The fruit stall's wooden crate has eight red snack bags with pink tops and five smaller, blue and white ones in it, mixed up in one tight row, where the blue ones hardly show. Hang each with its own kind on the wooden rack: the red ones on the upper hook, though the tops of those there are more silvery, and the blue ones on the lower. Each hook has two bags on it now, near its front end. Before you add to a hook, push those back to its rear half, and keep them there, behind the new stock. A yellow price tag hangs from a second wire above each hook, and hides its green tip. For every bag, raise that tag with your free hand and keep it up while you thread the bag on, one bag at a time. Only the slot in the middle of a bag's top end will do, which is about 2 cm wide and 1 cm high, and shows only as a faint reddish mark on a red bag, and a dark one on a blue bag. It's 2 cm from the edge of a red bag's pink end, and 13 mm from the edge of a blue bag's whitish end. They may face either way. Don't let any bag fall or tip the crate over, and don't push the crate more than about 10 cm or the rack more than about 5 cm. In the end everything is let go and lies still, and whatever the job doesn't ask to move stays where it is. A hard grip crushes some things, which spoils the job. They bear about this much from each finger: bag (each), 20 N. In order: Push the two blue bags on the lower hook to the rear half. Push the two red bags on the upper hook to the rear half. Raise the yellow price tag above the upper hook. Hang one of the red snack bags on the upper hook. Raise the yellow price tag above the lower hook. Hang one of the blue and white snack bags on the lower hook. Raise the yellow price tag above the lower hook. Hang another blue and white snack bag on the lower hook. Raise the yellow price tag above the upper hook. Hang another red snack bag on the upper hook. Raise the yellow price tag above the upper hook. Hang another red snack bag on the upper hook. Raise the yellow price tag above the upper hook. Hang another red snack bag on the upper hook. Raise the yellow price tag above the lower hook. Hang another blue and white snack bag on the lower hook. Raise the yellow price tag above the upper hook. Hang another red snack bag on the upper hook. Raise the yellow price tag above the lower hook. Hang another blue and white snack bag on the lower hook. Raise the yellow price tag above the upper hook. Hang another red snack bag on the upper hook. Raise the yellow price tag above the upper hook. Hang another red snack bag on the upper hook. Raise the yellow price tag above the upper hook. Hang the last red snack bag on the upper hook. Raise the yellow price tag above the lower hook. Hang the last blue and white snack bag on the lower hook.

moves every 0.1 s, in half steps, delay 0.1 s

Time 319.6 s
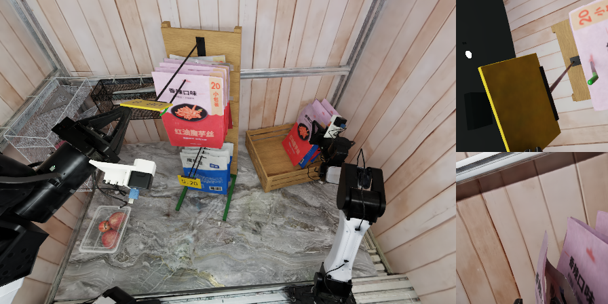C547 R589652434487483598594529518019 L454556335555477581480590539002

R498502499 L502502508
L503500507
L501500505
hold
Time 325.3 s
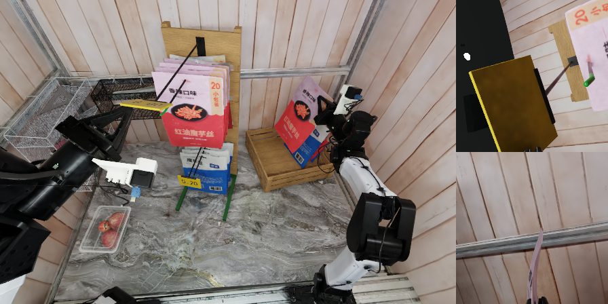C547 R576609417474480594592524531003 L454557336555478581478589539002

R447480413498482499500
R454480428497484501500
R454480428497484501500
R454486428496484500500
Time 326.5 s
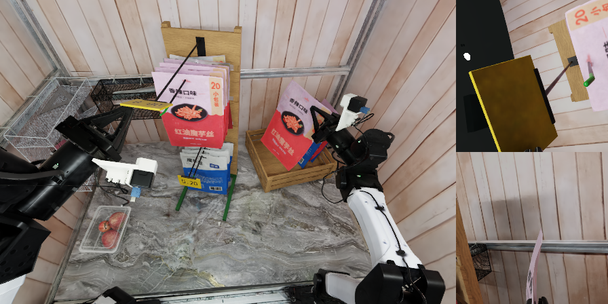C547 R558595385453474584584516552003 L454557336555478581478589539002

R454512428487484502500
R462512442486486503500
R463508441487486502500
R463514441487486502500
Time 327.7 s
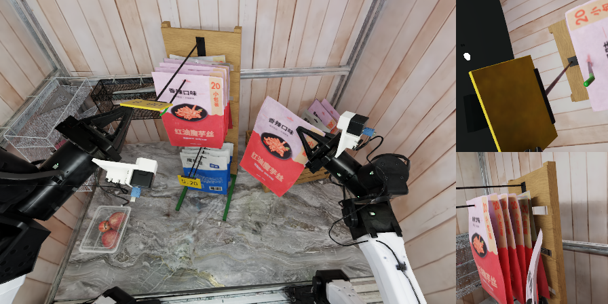C547 R539587354434472570570512571003 L454557336555478581478589539002

R450496444491482495500
R466494456495488497500
R467488457498490496500
R460488462496490495500
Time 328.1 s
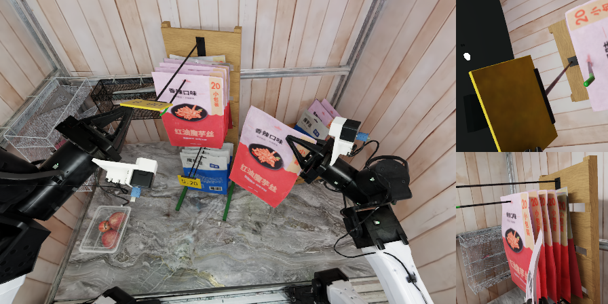C547 R531585345425474561560510579003 L454557336555478581478589539002

R447486456496484495500
R462492470494490494500
R464494478495492492500
R456496480495490492500
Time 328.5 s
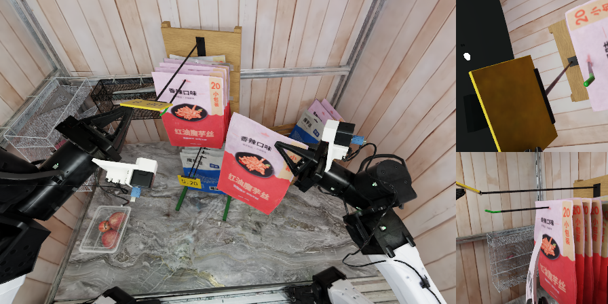C547 R522580336417473550550507587003 L454557336555478581478589539002

R440490471498484492500
R453496481495488492500
R453496488496490491500
R447494487499490490500
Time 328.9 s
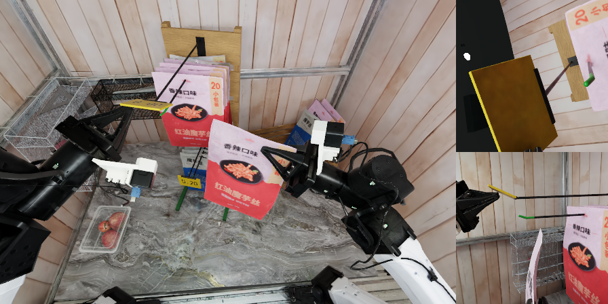C547 R513577330411474538538504592003 L454557336555478581478589539002

R435488480499486490500
R428482480501484491500
R425482493501490494500
R435488503501496494500
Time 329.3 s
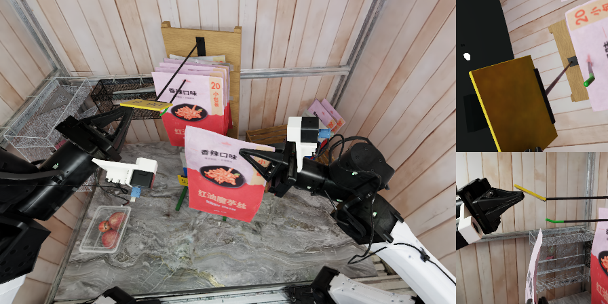C547 R501574326406476526527502596003 L454556336555478581478589539002

R432494515500500493500
R432488524500502496500
R440484527
R436486529
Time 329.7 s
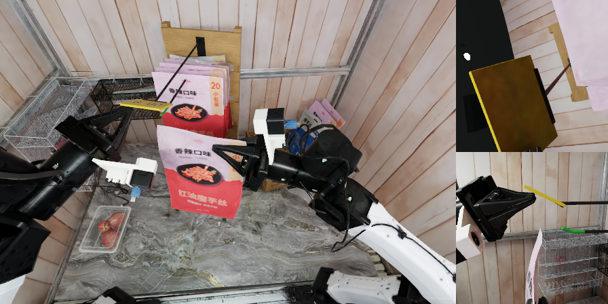C547 R489572327405479522522502598003 L454556336555478581478589539002

R439484531
R443476529503506502500
R464478521505504503500
R473478514505504503500
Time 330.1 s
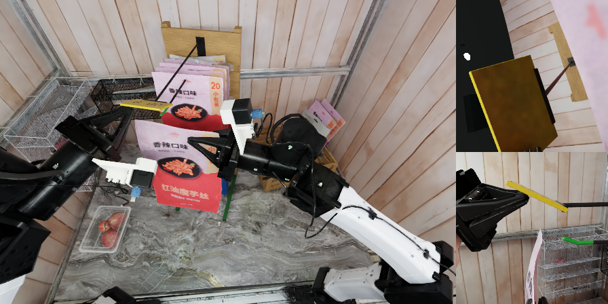C547 R477572332404482522522503597003 L454556336555478581478589539002

R478476510504504505500
R476474509504504505500
R476480509502504504500
R480484509
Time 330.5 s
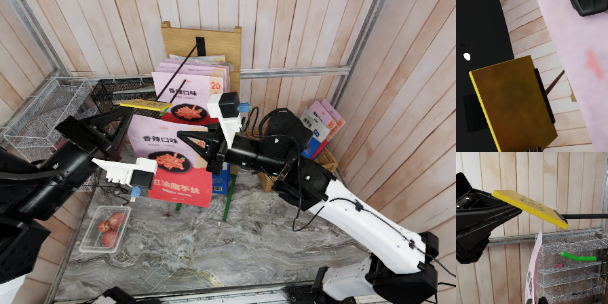C547 R473570334405481522523502597003 L454556336555478581478589539002

R483486509
R487486506
R488486504
R485486505
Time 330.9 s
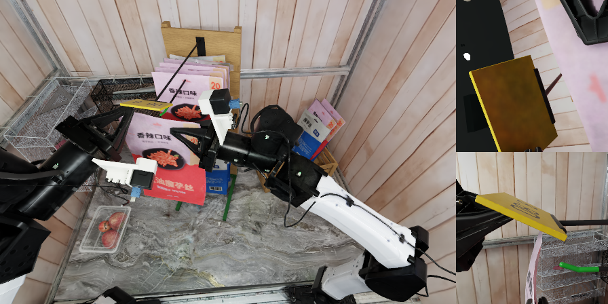C547 R469570336405481523523502597003 L454556336555478581478589539002

R489486503
R495488501
R498490499
R501490498
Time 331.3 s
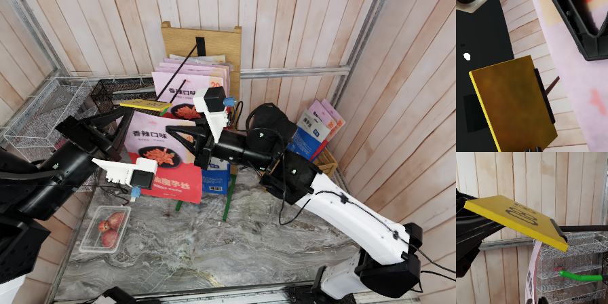C547 R467570337405480523523502597003 L454556336555478581478589539002

R501490498
R501492498
R501492498
hold
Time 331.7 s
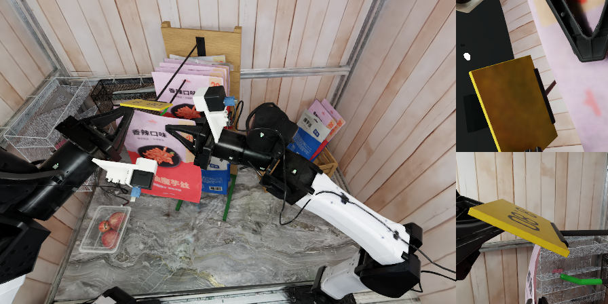C547 R468568337405480523524502597003 L454556336555478581478589539002

hold
R499504502
R497506501
R498506499
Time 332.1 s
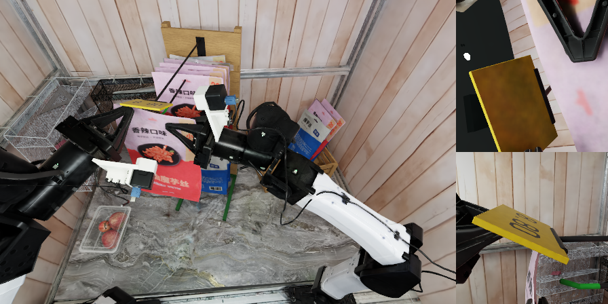C547 R468568337405479524524501597003 L454556336555478581478589539002

R498504499
R499504502
R499504502
R499504502
R500504500
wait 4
R503502507
R505500510500502500500
R508500514
R508500514500504500500
R510500518
R509500517500504500500
R510500518500504500500
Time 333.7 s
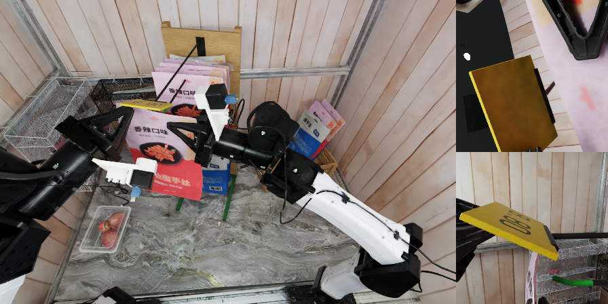C547 R468568338406479526526501597003 L454556336555478581478589539002

R510500518500504500500
R510500518500504500500
R510502518500504500500
R509504520500504500500
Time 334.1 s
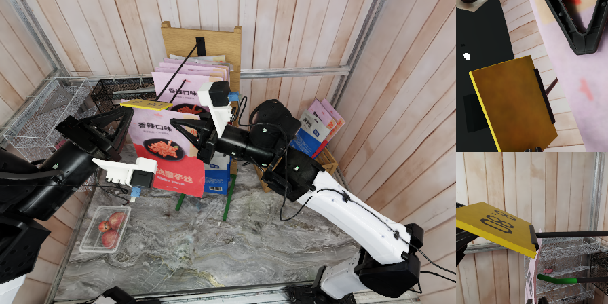C547 R470568341406479528528501596003 L454556336555478581478589539002

R509504517
R508506519501504498500
R506508517499504497500
R507508516
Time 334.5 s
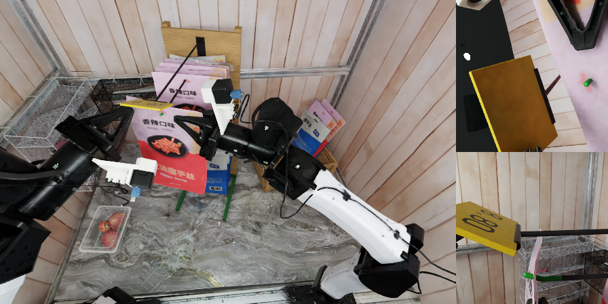C547 R471568343407480530530501595003 L454556336555478581478589539002

R505508515
R503506511
R501506505
R500506504
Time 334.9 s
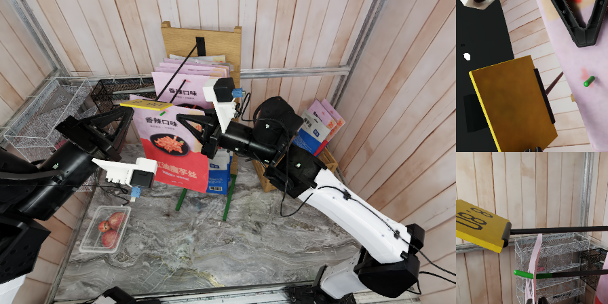C547 R472569345407480531532501595003 L454556336555478581478589539002

R498506503
R498506503
R499504502
R499504502
R499504502
R499504502
R497504501
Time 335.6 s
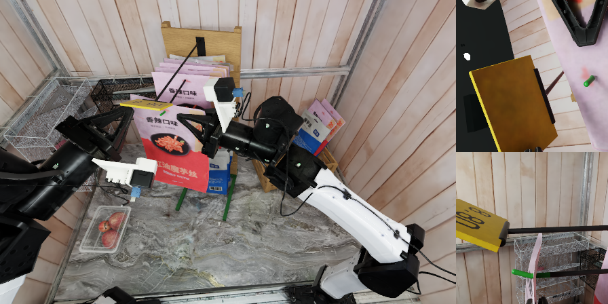C547 R472569345407480531532501595003 L454556336555478581478589539002

hold
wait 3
R503502523502494501500 L500506500502500492500
R506502545501488503500 L499512502505500484500
R510500569501486505500 L500518504507498481500
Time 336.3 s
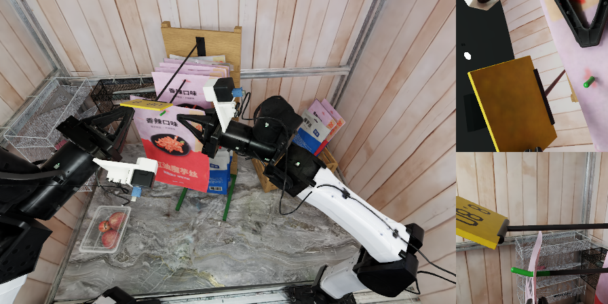C547 R472570347406481530530500595003 L454558337555478581479590539002

R513494575500486507500 L498510503510496476500
R516496575499488509500 L493494496515496472500
R519496574497492510500 L491490495516496470500
R511496548496494507500 L491484495514496476500
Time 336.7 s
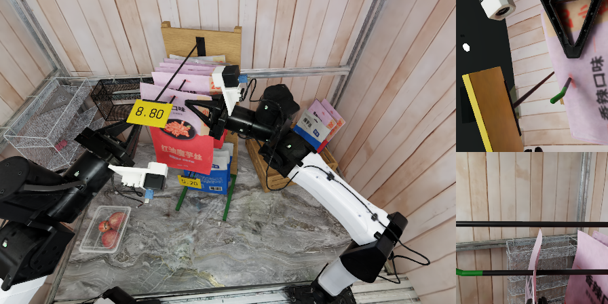C547 R474570360406477526527499596003 L455564339552472581486591540002

R512496554496496507500 L494488499513496478500
R516498563495496509500 L495492501514496476500
R514498555496498507500 L495496501511496481500
R511498537494500506517 L495500504512496479500
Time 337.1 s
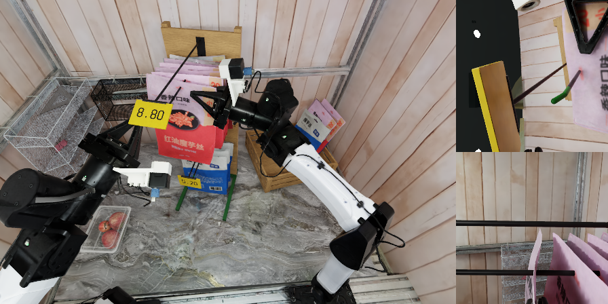C547 R477570369406473523525498597003 L455565340547464580494590544002

R504498512493500503517 L495498504516494477500
R502500508493500500510 L500510512517494475500
R498510511488500497500 L500512516517494475500
R524516503486500496500 L497506512519494476500
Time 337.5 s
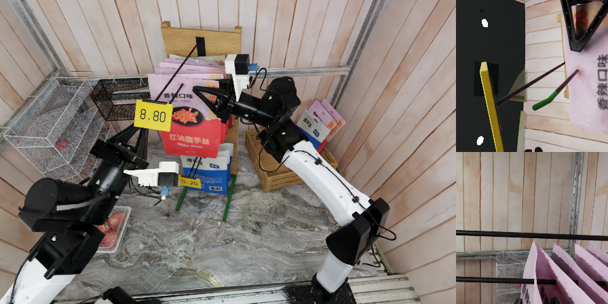C547 R478568371408469522525496597019 L456569342543456579501587548002

R552522499485500493500 L495502509518496478500
R571524491487500495500 L495500504516498481500
R585514479491500495500 L498510503512498484500
R585506467495498497500 L496516500510498487500
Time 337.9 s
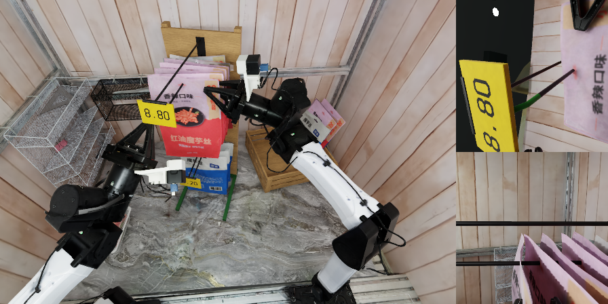C547 R486570372408471526527500596019 L457572345537448577507584554002

R578508467495496497500 L497522501506498490500
R571528482490500497500 L497536498503500495500
R565550497486504496500 L493546496499504497500
R559564507481508496500 L491550495496504500500
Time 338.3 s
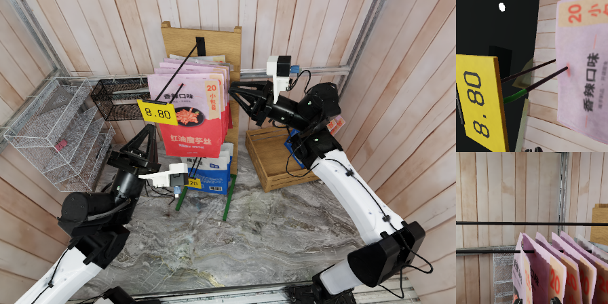C547 R500569369409470528530499596019 L456577345535445575509582556002

R556570515480510498500 L487558487492510505500
R557568518482514499500 L483568485488516509500
R559570519482516499500 L482584487485520514500
R540550510487510499500 L498566492486518512500
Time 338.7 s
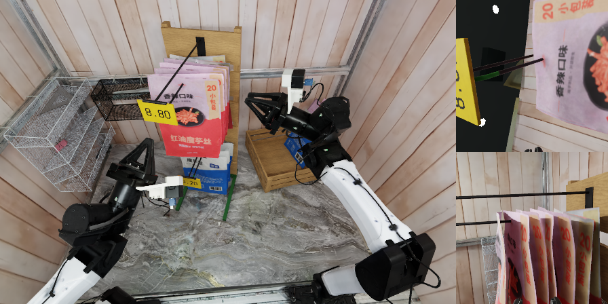C547 R511579373411473537537506593019 L452586344538447576509584553002

R539550512487512499500 L507576500482518515500
R545554515487512499500 L508586502480518518500
R556568520482518499500 L498606508475516522500
R544556517484514500500 L499588509478514517500
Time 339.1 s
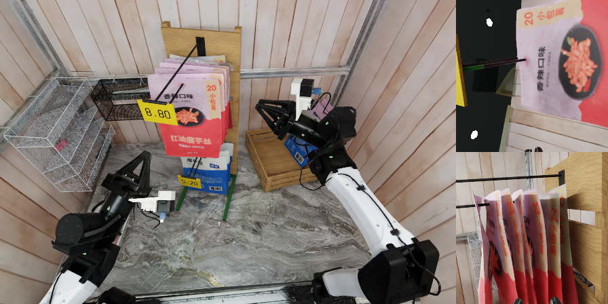C547 R518586376415475545544509589019 L449595342546453576507587549002

R540556515484512500500 L504584505480514518500
R546558516486514501500 L505588503482514522500
R559568522484520500500 L498602508480510525500
R544556517484514500500 L500586507482510522500
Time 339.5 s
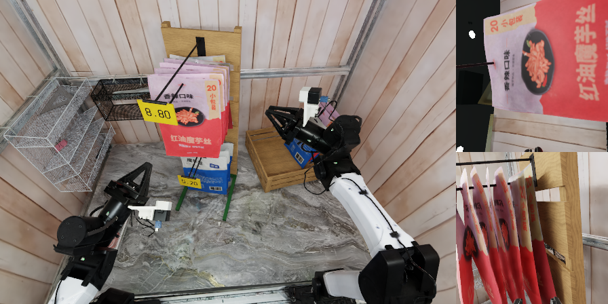C547 R526593379419477553552514585019 L447606343552463577501591542002

R542554516486514501500 L503582507485512521500
R548558517486516501500 L503582507488514523500
R560574524481520500500 L498596511486514527500
R545558518484516500500 L502572508489512522500
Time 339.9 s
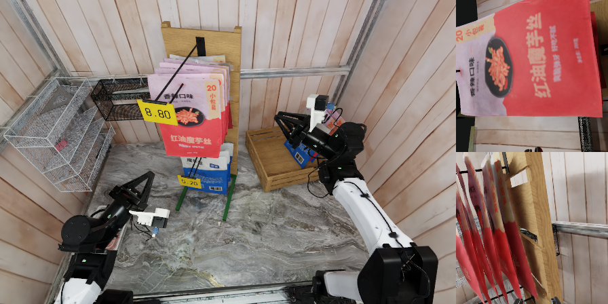C547 R534601383423480561558518579019 L445619345558475578494593535002

R544556517486516501500 L508562510493518519500
R549560520486518501500 L514558511499524518500
R562576525483522501500 L512570519498526520500
R546562521486518501500 L512554512498522515500
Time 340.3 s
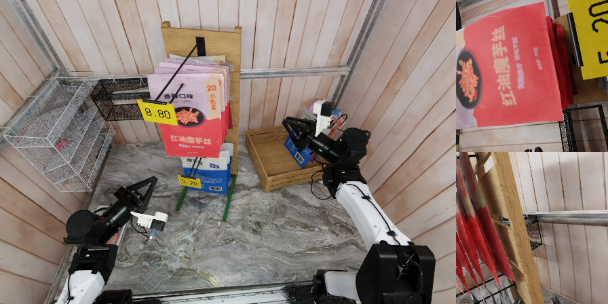C547 R542608386429484568565522573019 L445628348565484575488595531002

R543562521486516501500 L514542508503526514500
R548568524484518500500 L515538507505528515500
R562584533481522500500 L515548514505532515500
R548578529481518500500 L513538510504526512500
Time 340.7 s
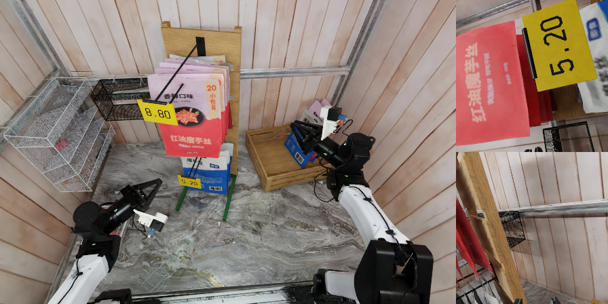C547 R549614388435486574570525566019 L446637352574490567487595529002

R548580529482518499500 L512532507506526513500
R551578528483518497500 L512522507512528514500
R563588531482522499500 L513532517510532515500
R548578524482518499500 L510528515506524513500
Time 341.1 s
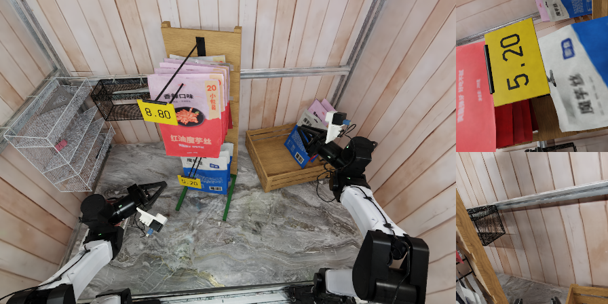C547 R557621392442490581576529558019 L447646355582495557486595528002

R547580523482518499500 L508510502508516510500
R551576524483518497500 L507494492510510506500
R564590529480522498500 L503494495507506504500
R548580522482518499500 L500496500505504503500
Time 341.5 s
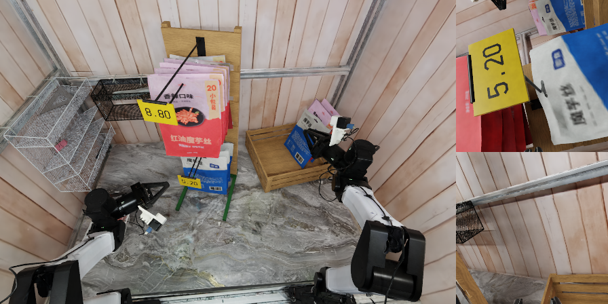C547 R565629396449494586581532550019 L448648356586497551486594530002

R546582521482518499500
R549580520485518498500
R563590526483522497500
R549578520484518500500 L501504503
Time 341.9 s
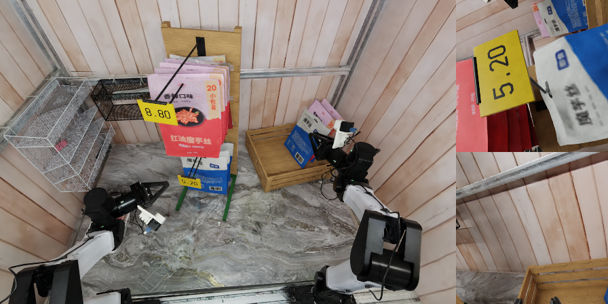C547 R573637400457499590585534541019 L448647356587496550485593533002

R545580518485516498500 L501504503
R545578518488518497500
R553588520488520497500
R554600523488520500500
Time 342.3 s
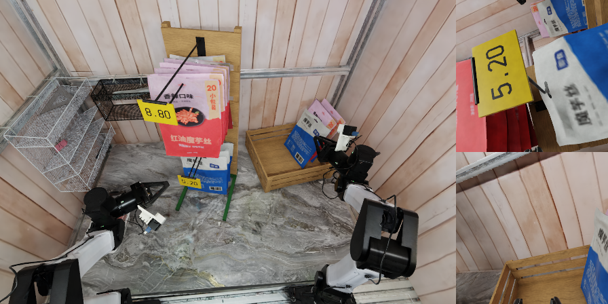C547 R581645404465503594588536532019 L448648356587497549485593533002

R546600521493518500500
R539590516496516500500
R532574517500514500500
R527556516503512499500
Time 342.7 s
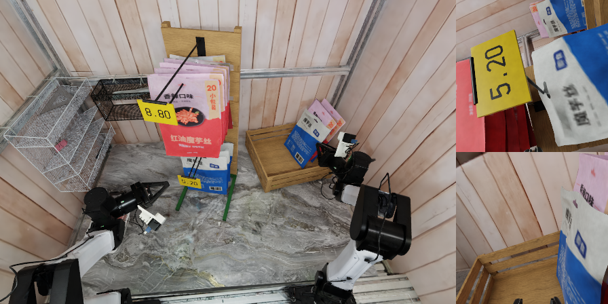C547 R588659408473506596590538523019 L448648356587497549485593533002

R523546516503510499500
R521538512502510501500
R518526513500508500500
R516516516
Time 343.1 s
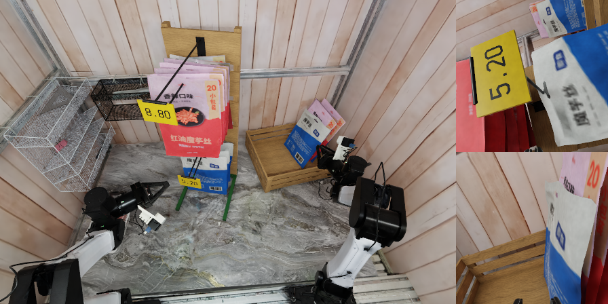C547 R591665411477504597591536520019 L448648356587497549485593532002

R515512518
R514512520
R513518517
R511524516493502503500
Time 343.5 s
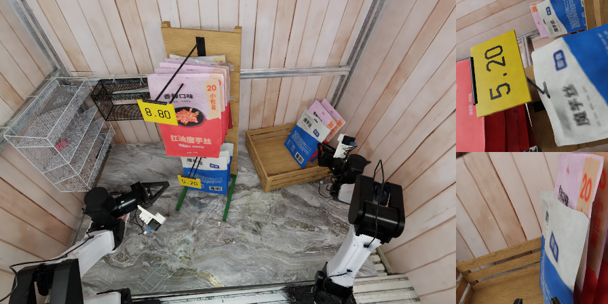C547 R592663413478502597591535520019 L448648356587497549485593532002

R509526512493502503500
R508528507491502504500
R505526503491502504500
R504522500492502502500
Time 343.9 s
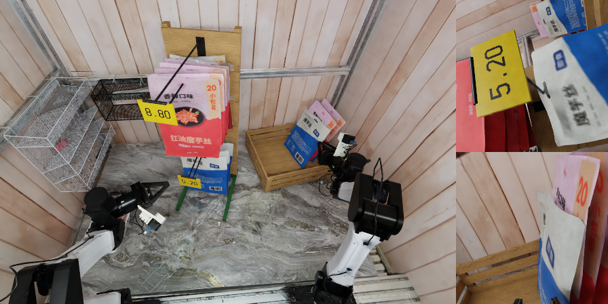C547 R593664415478502597591535520019 L448648356587497549485593532002

R504524500492502502500
R504524500491502504500
R504524500491502504500
R504522500493500503500
R503516499
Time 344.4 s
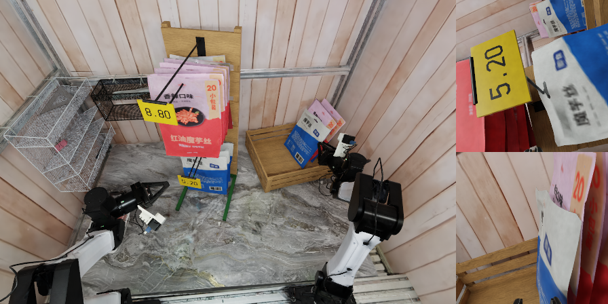C547 R593665415478503598591536519019 L448648356587497549485593532002

R500508500
hold
R497496501
R497496501
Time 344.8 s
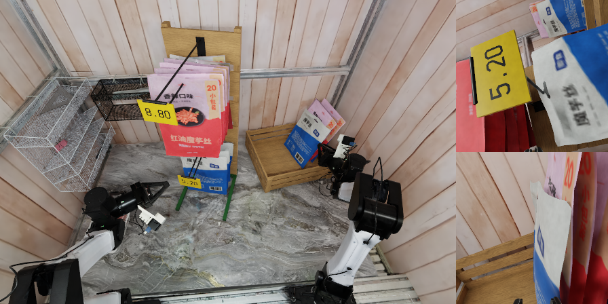C547 R594667415479505598591537518019 L448648356587497549485593532002

R497496501
R497496501
R497496501
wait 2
R501498505501500498505 L514498511
R503500511501500498505 L529496522
R507500516 L540494531
R506506517 L542496535
R508510519500500500500 L538498537500494500500
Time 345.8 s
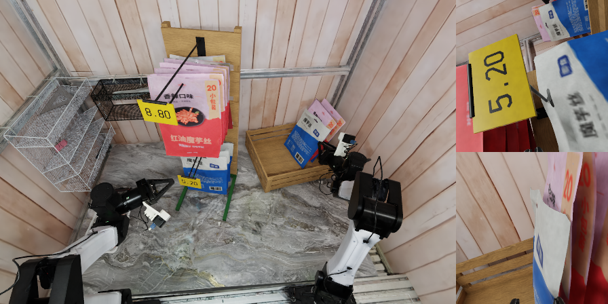C547 R595665417479503598591536519023 L453647359588497547486594532002

R506512517 L536500538502492501500
R508512519 L532500536502492501500
R508506519501500498500 L528500531502492501500
R508502519 L512498503502492501500
